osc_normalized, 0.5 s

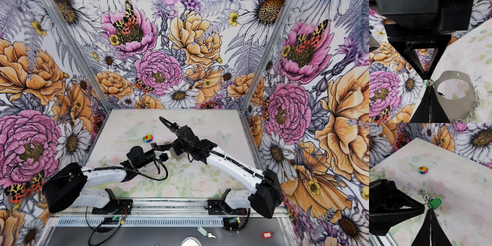R 263 -31 226, 57 50 -66, 62 -78 -5, 2. L 258 1 206, 57 -82 -4, -54 -34 -77, 2. Camera -149 -83 875, 65 1 -76, 0 -100 0

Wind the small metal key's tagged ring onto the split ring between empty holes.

[-0.001, 0.003, -0.013, -0.065, 0.086, -0.003, 1.00, 0.000, 0.001, 0.001, 0.074, -0.107, 0.002, 1.00]
